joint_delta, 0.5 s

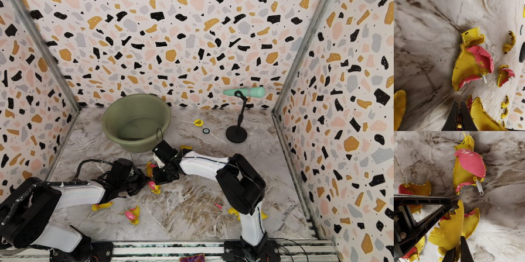R joints 49 110 75 -30 -15 30, 258 58 58, 8 47 -88, 40 -82 -41, 5. L joints -29 84 26 11 11 -68, 276 110 28, 50 -50 -71, 37 -62 69, 3. Camera -161 -72 876, 65 -4 -76, -2 -100 3

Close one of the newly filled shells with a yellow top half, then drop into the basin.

R507522495510507506497 L503499500496508506497
